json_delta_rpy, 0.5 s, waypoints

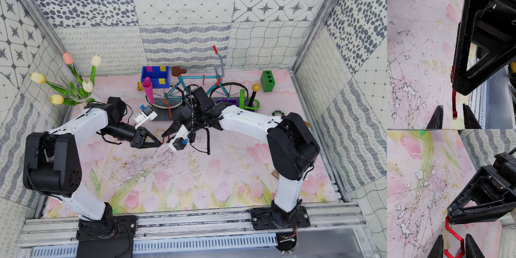R 271 81 157, -15 84 -52, 49 52 70, 21. L 257 122 144, -16 -85 -50, -66 -28 70, 20. Camera -117 2 858, 51 -2 -86, -5 -100 -1

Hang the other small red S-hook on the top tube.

{"right": {"position": {"x": 0.3, "y": -0.1, "z": -0.2}, "grip": 0.00}, "left": {"position": {"x": -0.5, "y": -5.2, "z": -2.4}, "rotation": {"roll": -0.2, "pitch": -0.7, "yaw": 0.8}}}
